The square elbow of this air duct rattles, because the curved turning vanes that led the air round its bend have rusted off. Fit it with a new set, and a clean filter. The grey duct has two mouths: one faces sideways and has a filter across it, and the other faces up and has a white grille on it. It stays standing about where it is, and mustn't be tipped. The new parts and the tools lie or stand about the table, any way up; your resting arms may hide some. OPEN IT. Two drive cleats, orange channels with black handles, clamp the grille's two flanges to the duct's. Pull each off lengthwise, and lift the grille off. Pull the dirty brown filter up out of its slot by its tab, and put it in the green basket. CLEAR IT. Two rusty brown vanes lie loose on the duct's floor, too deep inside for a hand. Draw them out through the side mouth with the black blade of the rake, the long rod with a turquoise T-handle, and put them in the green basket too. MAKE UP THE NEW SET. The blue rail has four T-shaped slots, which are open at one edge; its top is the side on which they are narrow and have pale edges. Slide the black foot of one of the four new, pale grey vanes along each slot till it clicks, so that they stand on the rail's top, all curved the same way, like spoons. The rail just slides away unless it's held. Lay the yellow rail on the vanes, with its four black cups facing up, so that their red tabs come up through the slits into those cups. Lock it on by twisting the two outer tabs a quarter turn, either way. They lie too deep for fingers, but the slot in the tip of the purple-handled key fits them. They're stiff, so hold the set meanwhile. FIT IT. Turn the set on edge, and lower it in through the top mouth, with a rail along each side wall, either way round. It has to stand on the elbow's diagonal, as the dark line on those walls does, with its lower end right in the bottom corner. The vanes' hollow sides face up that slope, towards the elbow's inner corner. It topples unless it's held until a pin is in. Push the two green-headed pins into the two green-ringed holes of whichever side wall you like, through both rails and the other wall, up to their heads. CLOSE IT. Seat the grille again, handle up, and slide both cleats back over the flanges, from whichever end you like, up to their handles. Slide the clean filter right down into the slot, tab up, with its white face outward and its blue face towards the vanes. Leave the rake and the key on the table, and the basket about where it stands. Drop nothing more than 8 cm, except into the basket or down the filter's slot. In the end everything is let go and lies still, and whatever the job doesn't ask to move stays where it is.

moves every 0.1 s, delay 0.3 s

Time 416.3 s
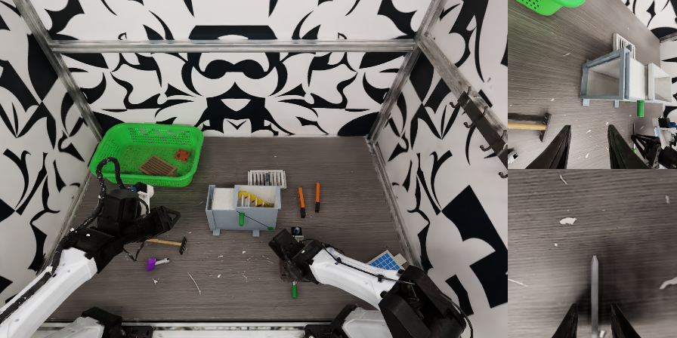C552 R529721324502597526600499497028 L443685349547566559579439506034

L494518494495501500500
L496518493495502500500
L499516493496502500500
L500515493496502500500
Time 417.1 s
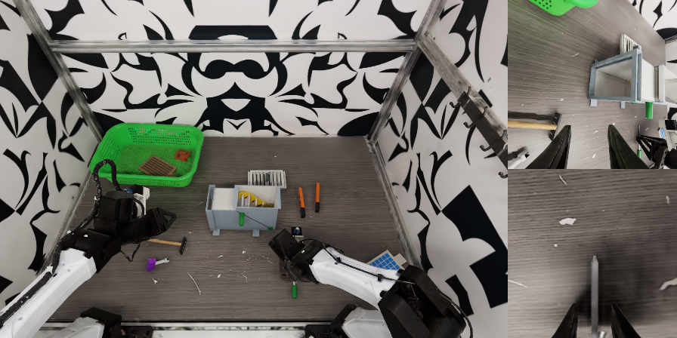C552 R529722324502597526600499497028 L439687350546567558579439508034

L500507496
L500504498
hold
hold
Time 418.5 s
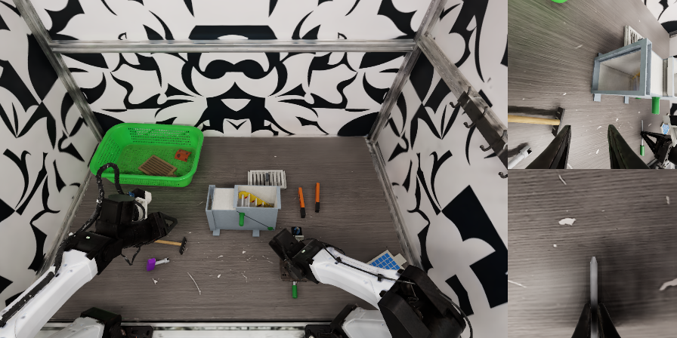C552 R529722324502597526600499497005 L440691348547569555579440508034

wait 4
R504494511499504501496
R509488521497509501496
R514485532498514501496
R515484537499515501496
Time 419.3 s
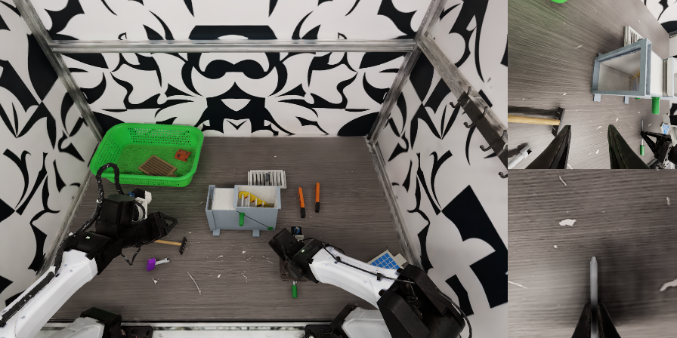C552 R529721325502597525600499496005 L440691348547569555579440508034

R515487534499513501496
R517490533500514501496
R518491534501514501496
R517492533501514500496
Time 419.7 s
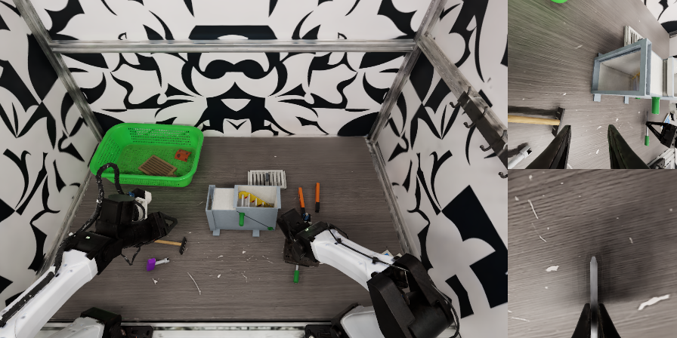C552 R534718336505597522598500480005 L440691348547569555579440508034

R516496529502513500496
R515500523503511499496
R514502518503510499496
R512501517504509499496
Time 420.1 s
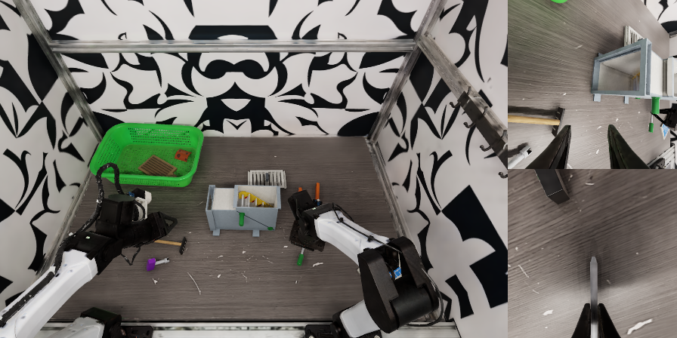C552 R541717348508598520593500463005 L440691348547569555579440508034

R509498519505508499496
R506496517505506499496
R505498514505504498496
R504501510505503498496
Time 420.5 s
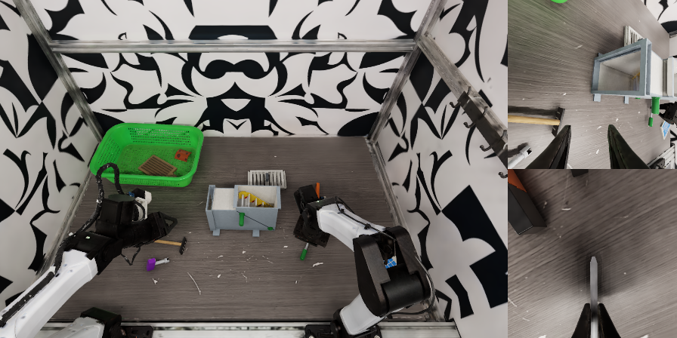C552 R544719350510598518590499457005 L440691348547569555579440508034

R504503509504503498496
R505505507504504498496
R506507505503504497496
R506505503503503497496
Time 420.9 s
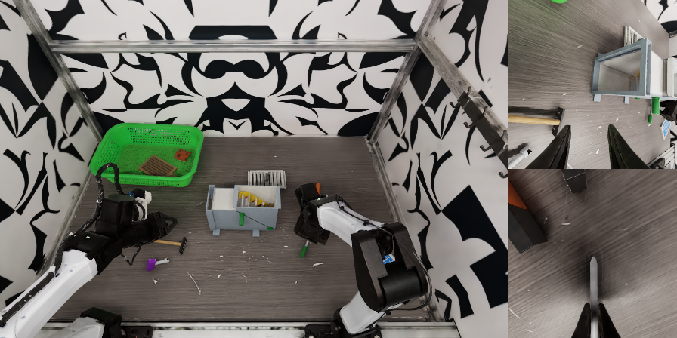C552 R545719352510598519589500455005 L440691348547569555579440508034

R506503502502503497496
R505501501502503498496
R505501501502503498496
R505501501502503498496
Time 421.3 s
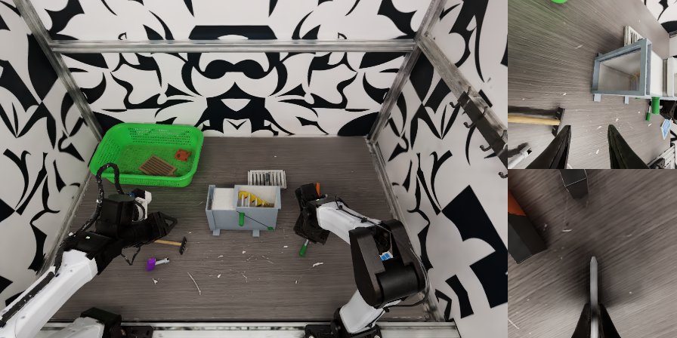C552 R545721354510597520589500454005 L440691348547569555579440508034

R505501501502502498496
R504500500502502498496
R503500499
R502500499
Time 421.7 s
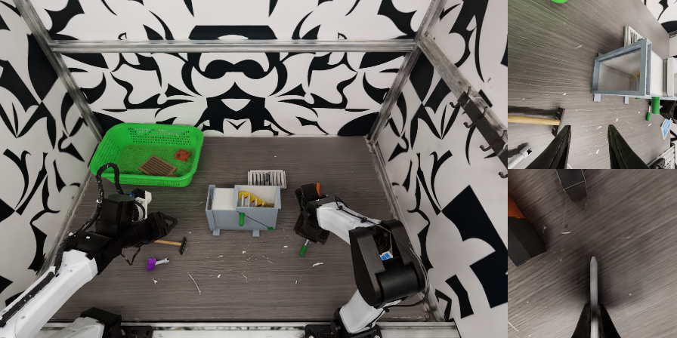C552 R546721354511597521588500453005 L440691348547569555579440508034

R501499498
R501499498
R501499498
hold
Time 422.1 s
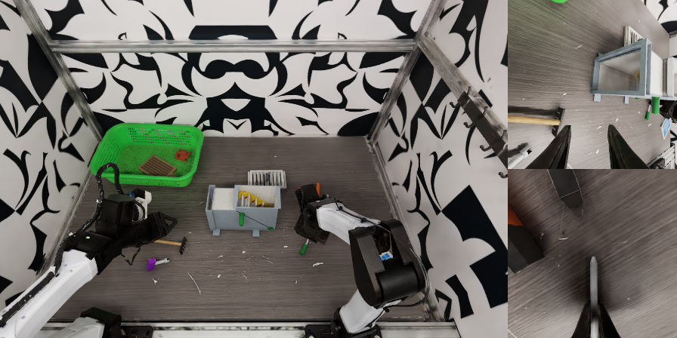C552 R546722355512597522588500452005 L440691348547569555579440508034

hold
R500499499499499500524
R500499499499499500524
R500499499499499500517
hold
R499499502
R499499503
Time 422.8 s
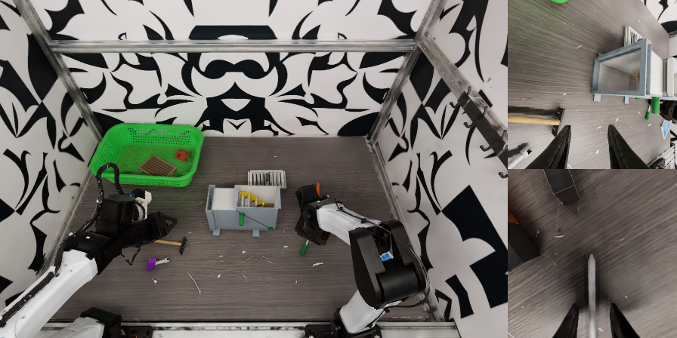C552 R547722354513597522587499451027 L440691348547569555579440508034

R499499503
R499499503
R498499503
R498499503
R498499503
R498499503
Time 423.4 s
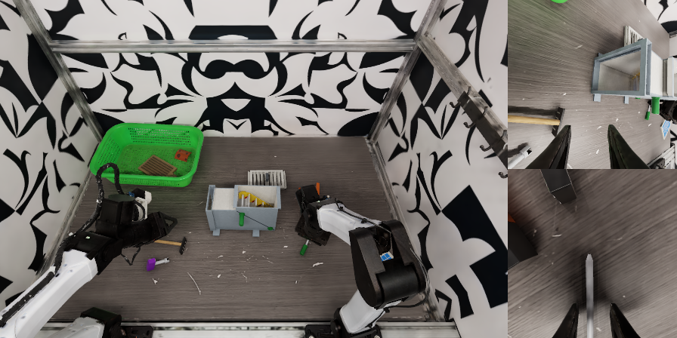C552 R547722354513597521587499452027 L440691348547569555579440508034

R498499503
R498499502
R499499502
hold
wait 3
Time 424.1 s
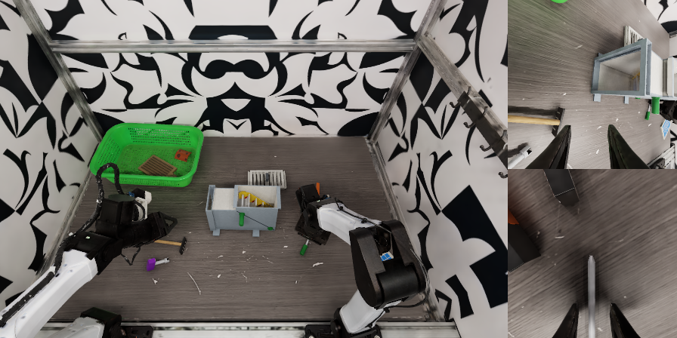C552 R547721354513597522588499452027 L440691348547569555579440508034

hold
R498494498500500500507
R497487497500500500507
R495480495
R495474493502501498500
R489470487504502493500
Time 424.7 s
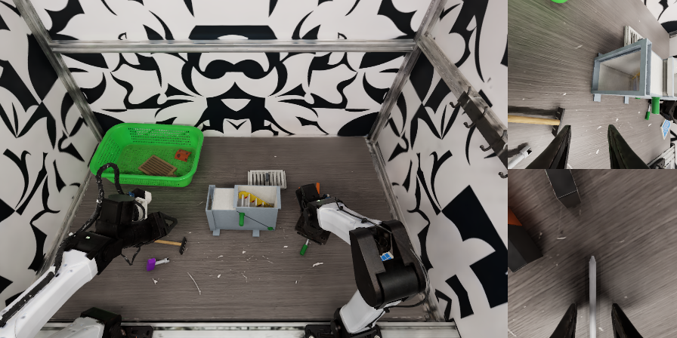C552 R547721354513597522588499452032 L440691348547569555579440508034

R486469481507505488500
R487473477510507483500
R493477476514509481500
R499483478517510481500
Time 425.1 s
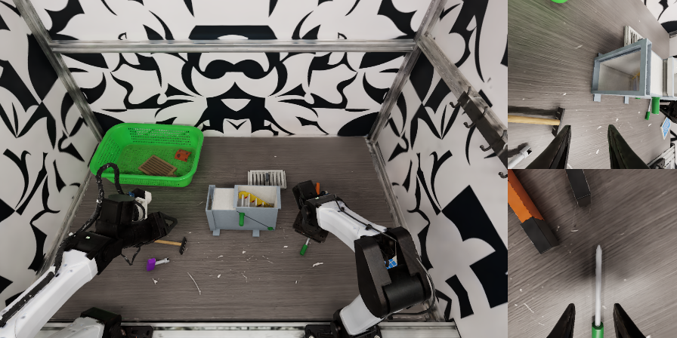C552 R543714353514596524588499453034 L440691348547569555579440508034

R503489479520510482500
R506496479522509484500
R507499481524507485500
R507500485527505488500
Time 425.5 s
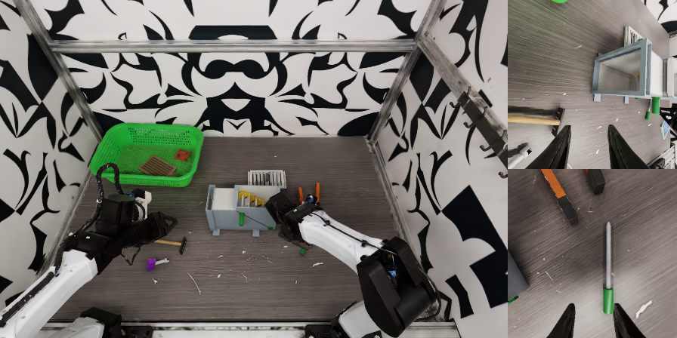C552 R534708346529588537587491452034 L440691348547569555579440508034

R506499490528504492500
R506497495524504495500
R506496499522503497500
R506496500520502498500
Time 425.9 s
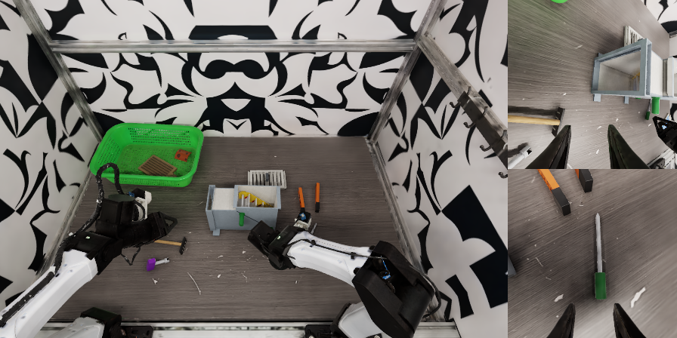C552 R534711338539578549586488451034 L440691348547569555579440508034

R507499497517501498500
R506499497516500497500
R506498498514500498500
R507499499514499496500
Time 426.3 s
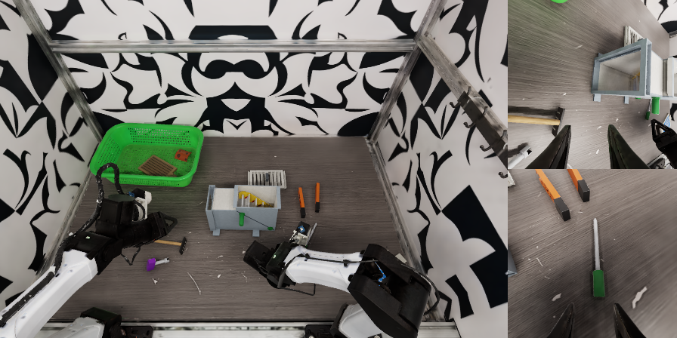C552 R534712336541567562586494450034 L440691348547569555579440508034

R509501498514498495500
R509500499512499495500
R508499500509500496500
R506496502507501497500
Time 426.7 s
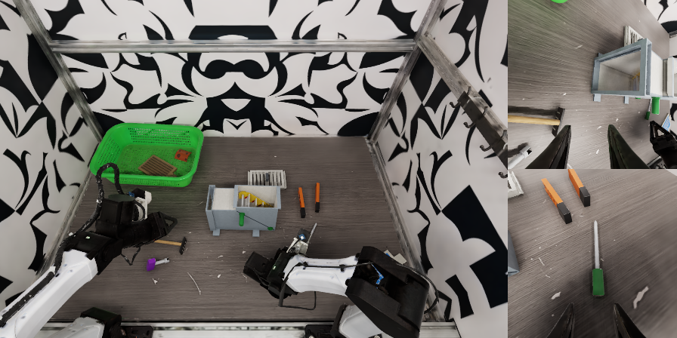C552 R534713335540561569587498451034 L440691348547569555579440508034

R506496501506500497500
R507497501505500497500
R507497500505500497500
R506498500504500497500
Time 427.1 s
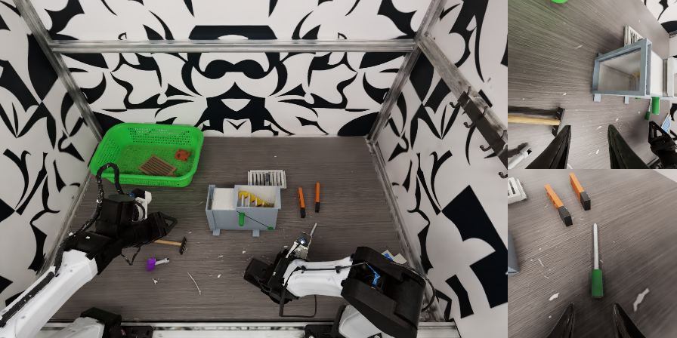C552 R534713335540558571588499452034 L440691348547569555579440508034

R503498500502500498500
R502499500
hold
hold
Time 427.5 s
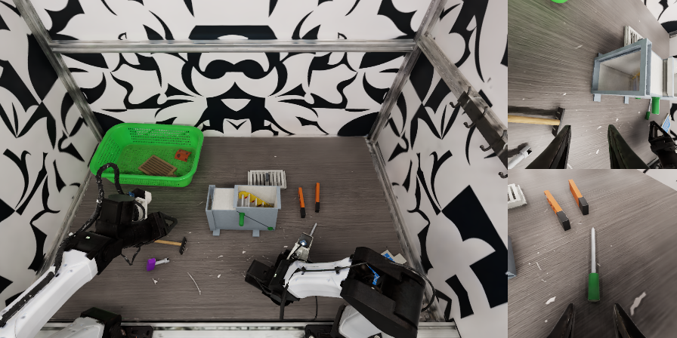C552 R535712335541554574588499452034 L440691348547569555579440508034

hold
R502504501
R504506503
R504508505
R502509507
R501509509
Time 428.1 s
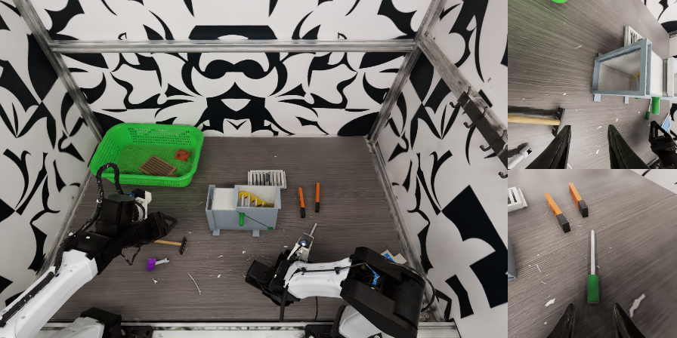C552 R536713335541553574588499452034 L440691348547569555579440508034

R501509509
R501509509
R500509508
R499506507
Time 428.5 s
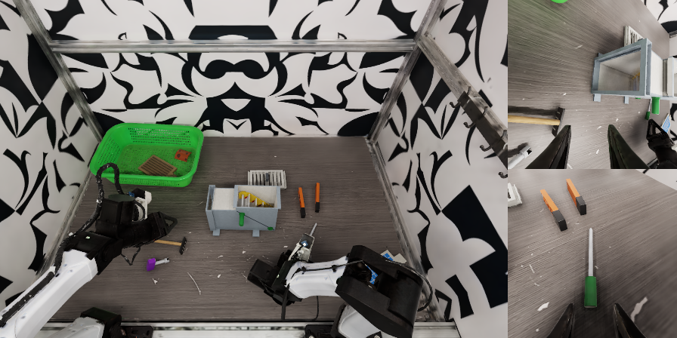C552 R537715336542553574587499451034 L440691348547569555579440508034

R499506507
R499506507
R500507506
R500507506
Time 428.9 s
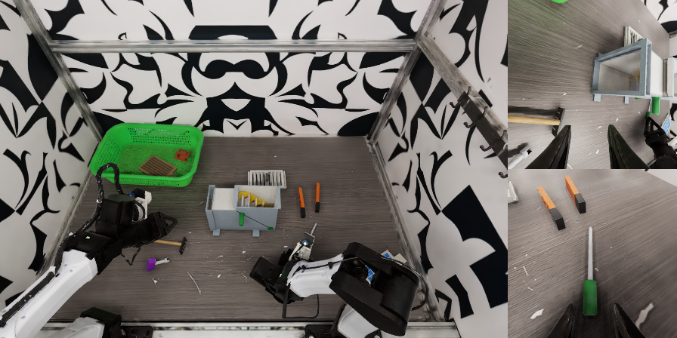C552 R538718338542553574588498452034 L440691348547569555579440508034

R500507507
R500506506
R499505505
R497503503
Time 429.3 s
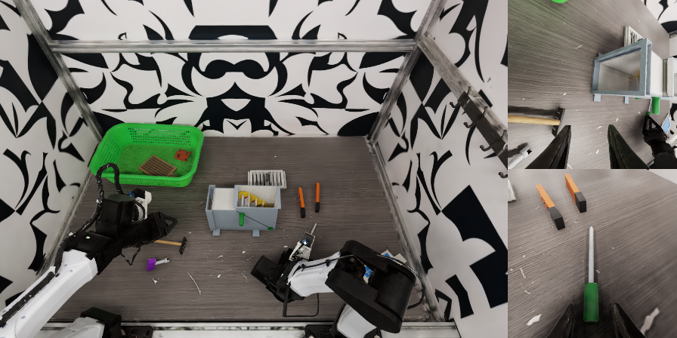C552 R539719339542553574588498452034 L440691348547569555579440508034

R498502502
R499502502
R499502502
R499502501
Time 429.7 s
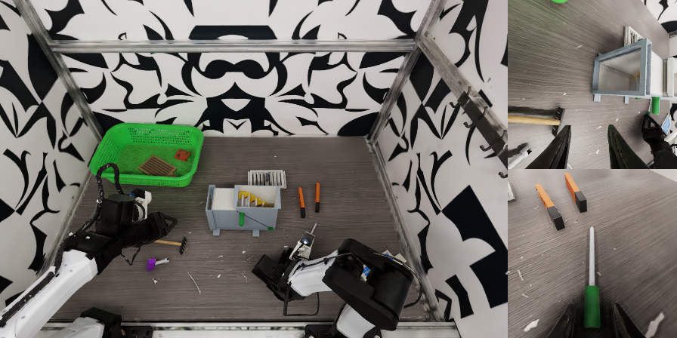C552 R539720340542552574588499452034 L440691348547569555579440508034

R498503500
R498503500
R499502500
hold
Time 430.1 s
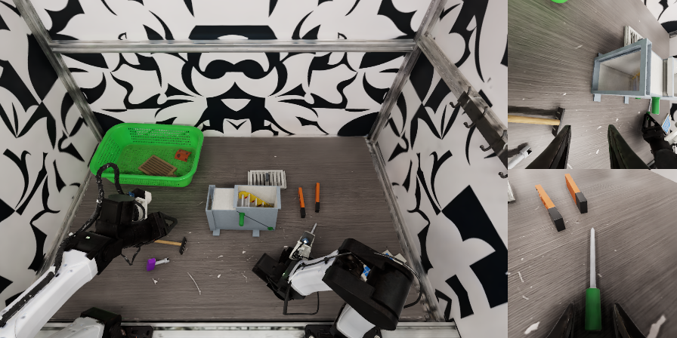C552 R539720341542552574588499452034 L440691348547569555579440508034

hold
hold
hold
hold
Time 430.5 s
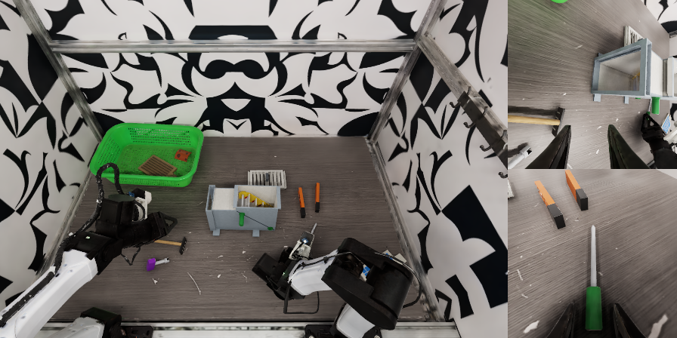C552 R539721340541554574588498452034 L440691348547569555579440508034

R499499500501501501466
R500499500501501501466
R500499500501500500487
R499499500501500500488
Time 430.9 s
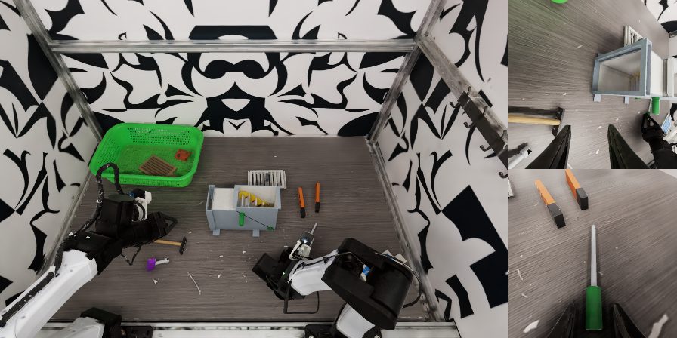C552 R539721340541554574588498452014 L440691348547569555579440508034

R500499500501500500488
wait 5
R491490496500497501490
R482480492500494501490
R471479485500489501490
R464482480499485501490
R468490476498485498490
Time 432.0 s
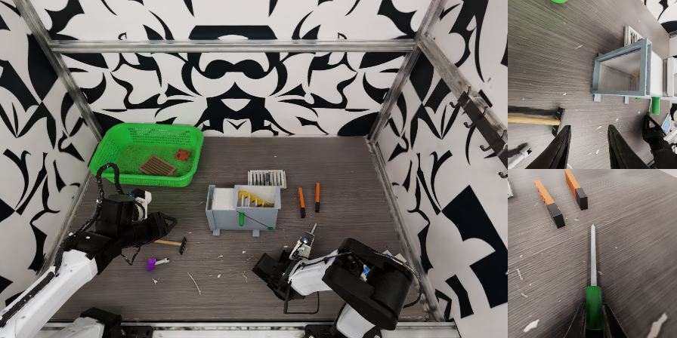C552 R538720340540554574588499453013 L440691348547569555579440508034

R471495474498485497490
R472497476499485497490
R474498478499486498490
R484499485499491498490
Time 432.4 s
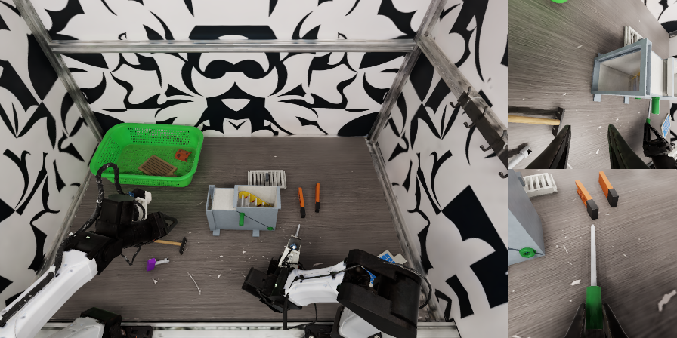C552 R526716334526554580595500469013 L440691348547569555579440508034

R486501489500492498490
R486502491500492498490
R485503491501491498490
R485503493501491498490
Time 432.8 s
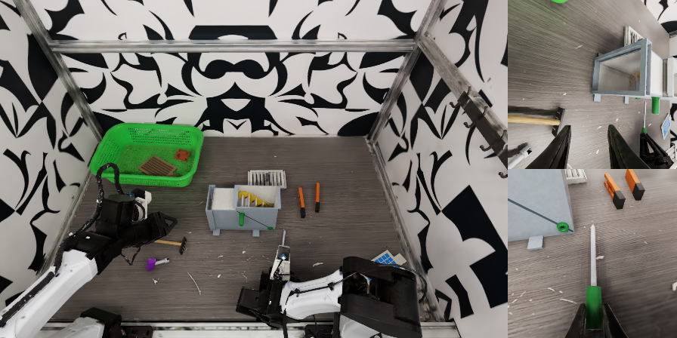C552 R519715327515555582598500483013 L440691348547569555579440508034

R488503494501492498490
R490503495501493497490
R494502496501495497490
R496503501501495497490
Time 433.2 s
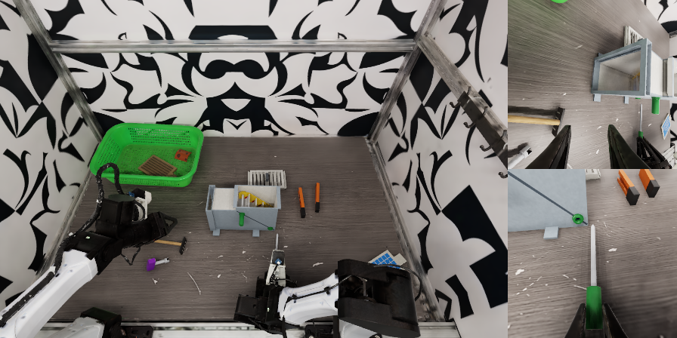C552 R514716324508555583600501491013 L440691348547569555579440508034

R498503504501496498490
R498504507501496498490
R497502505501497498490
R497500504501498499490
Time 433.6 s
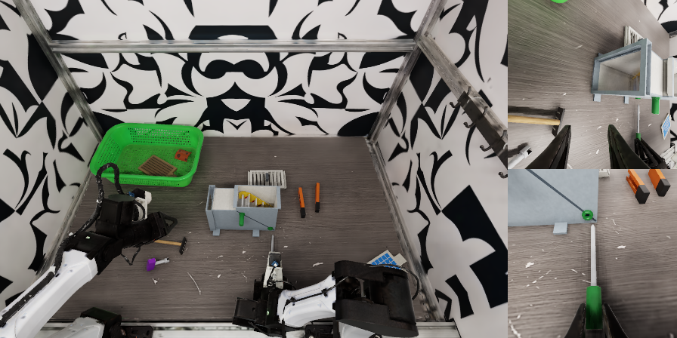C552 R512717324505555584600500494013 L440691348547569555579440508034

R497500501
hold
R500501501500498497490
R501501501500498497490
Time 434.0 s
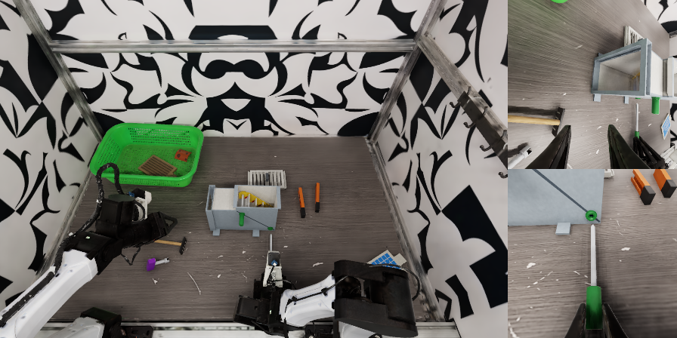C552 R512717325503554584600501496013 L440691348547569555579440508034

hold
hold
hold
hold
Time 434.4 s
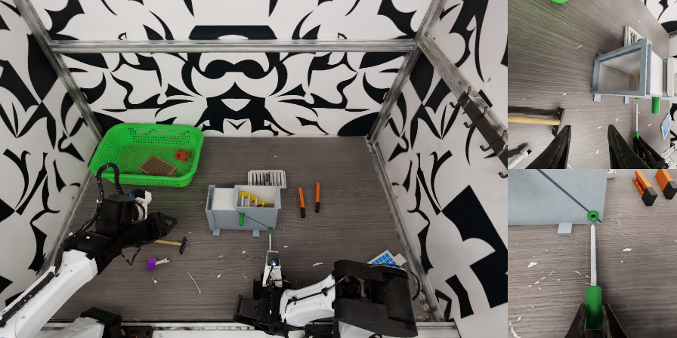C552 R511718325502554584600499498013 L440691348547569555579440508034

hold
R500500502
R499500504501500500490
R499499506502500501490
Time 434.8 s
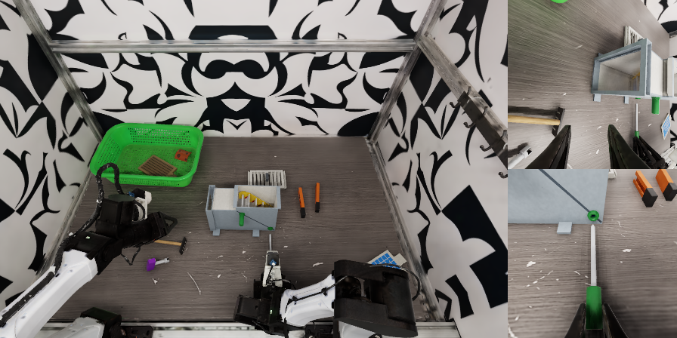C552 R512718325503554584600498498013 L440691348547569555579440508034

R498499507
R498498507
R497498507
R497498506
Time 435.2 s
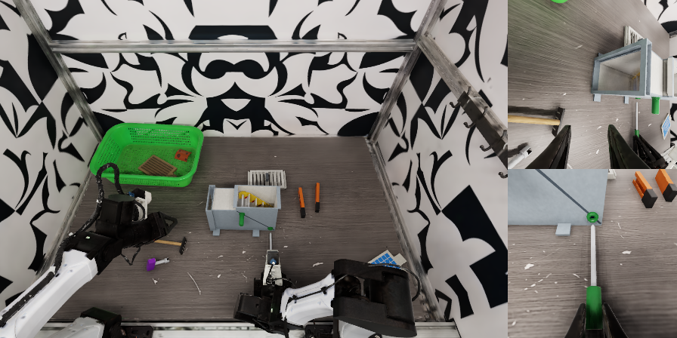C552 R512718326503553585600498498013 L440691348547569555579440508034

R498499505
R498499505
R497499505
R497499505
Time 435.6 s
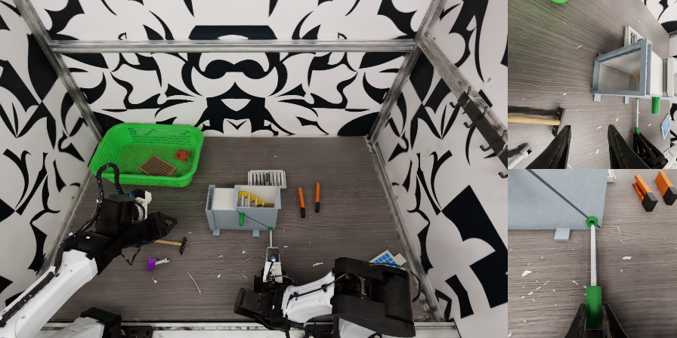C552 R512718328503553585600498498013 L440691348547569555579440508034

R497499505
R498500505
R498500506
R498500506
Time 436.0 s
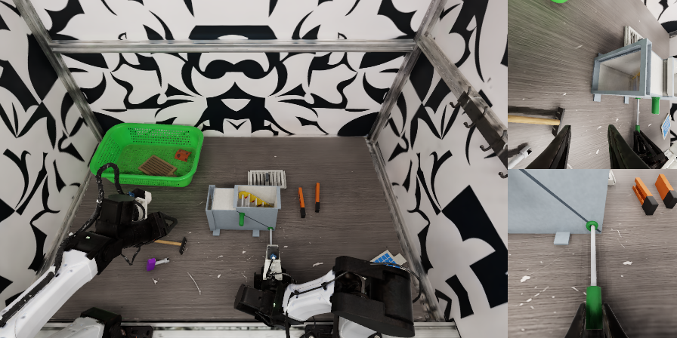C552 R512717330503552585600498498013 L440691348547569555579440508034

R498500506
R497500506
R496500507500499501490
R495500508501498502490
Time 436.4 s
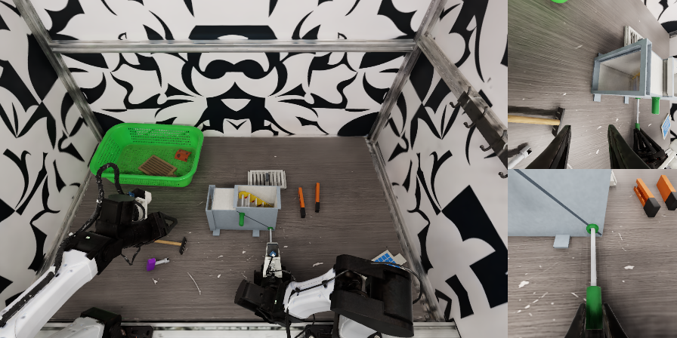C552 R512717332503552585600498498013 L440691348547569555579440508034

R494500506
R494499506
R494499508
R495499509
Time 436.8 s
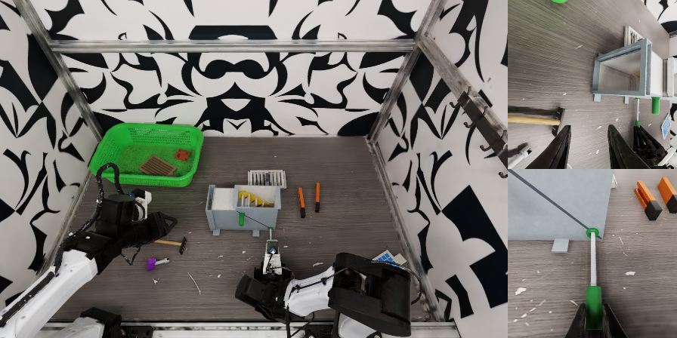C552 R512718334503551586600497498013 L440691348547569555579440508034

R494499508
R494499507
R495499508
R495499509
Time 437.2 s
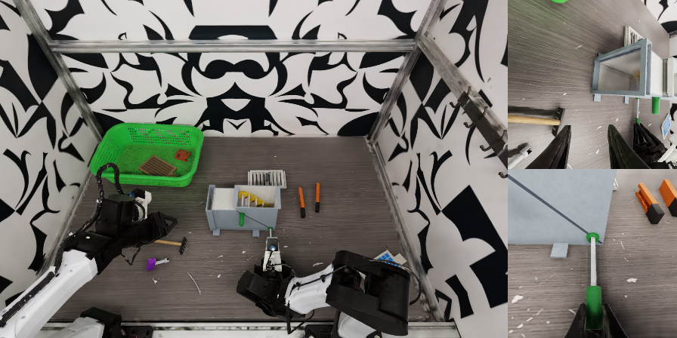C552 R512718336503551586600497499013 L440691348547569555579440508034

R495499508
R494498508
R495498508
R495498510
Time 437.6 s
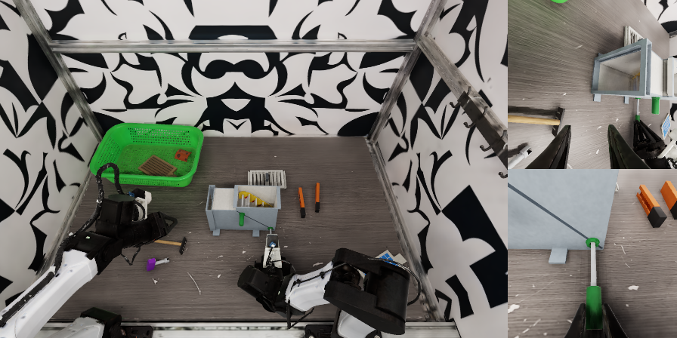C552 R512718339503552586600497499013 L440691348547569555579440508034

R494498508
R495499508
R496499509500500502490
R496499510
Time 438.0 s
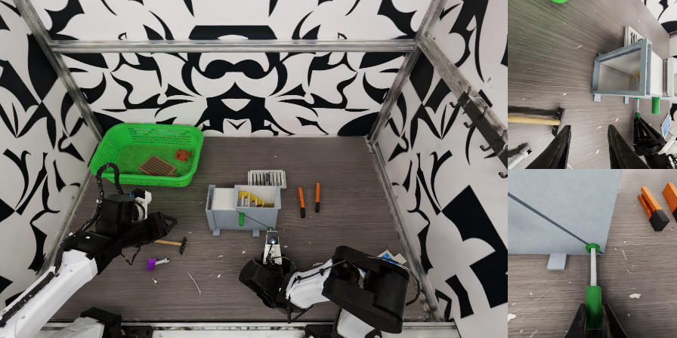C552 R512718341503552586600497499013 L440691348547569555579440508034

R496498509
R497498509
R497498509
R497498509
